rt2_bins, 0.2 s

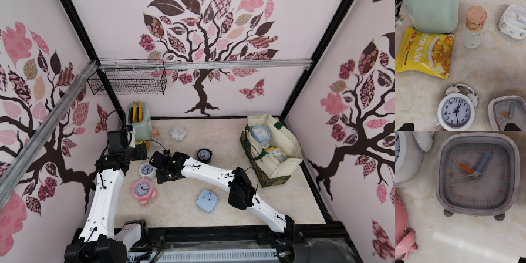R 254 194 104, 28 23 -93, 29 -95 -15, 88. L 317 333 250, 69 4 -72, 6 -100 0, 70. Camera -116 60 891, 64 -1 -77, -2 -100 -1

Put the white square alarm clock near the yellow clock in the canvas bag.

0 131 127 117 127 128 128 7 128 128 128 128 128 128 57
